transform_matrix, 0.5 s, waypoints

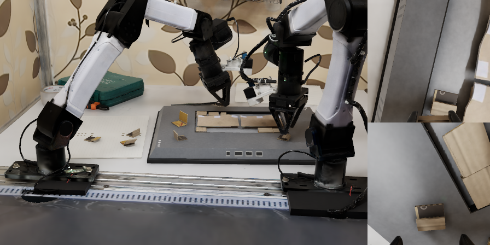R 201 -231 71, 1 -2 -100, 90 -44 2, 47. L 379 -68 71, 11 -37 -92, -95 -31 1, 26. Camera -973 -93 534, 93 10 -37, 10 -99 0
right matrix: 0.440 0.898 0.008 0.201 0.898 -0.439 -0.025 -0.231 -0.019 0.018 -1.000 0.071; gripper: 0.047
left matrix: 0.287 -0.952 0.106 0.379 -0.878 -0.306 -0.367 -0.068 0.382 0.013 -0.924 0.071; gripper: 0.026

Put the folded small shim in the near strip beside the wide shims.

right matrix: 0.365 0.931 -0.002 0.201 0.931 -0.365 -0.005 -0.228 -0.006 0.000 -1.000 0.052; gripper: 0.048
left matrix: 0.065 -0.996 0.065 0.376 -0.888 -0.087 -0.452 -0.116 0.456 -0.028 -0.890 0.084; gripper: 0.023
